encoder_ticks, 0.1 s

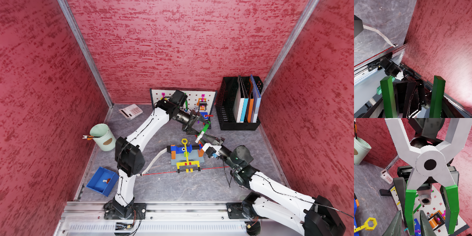R joints 37 57 24 39 -11 -45, 265 -69 284, 67 74 11, 45 -52 73, 24. L joints -33 117 120 -60 61 -64, 307 -74 292, -27 -87 -41, 35 -48 80, 70. Camera -111 64 879, 63 -2 -77, -1 -100 2
2470,2697,2325,2496,1924,1535,24,1673,3382,3411,1363,2746,1315,70

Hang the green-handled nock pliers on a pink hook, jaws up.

2471,2700,2318,2500,1924,1538,0,1673,3382,3410,1362,2747,1315,68
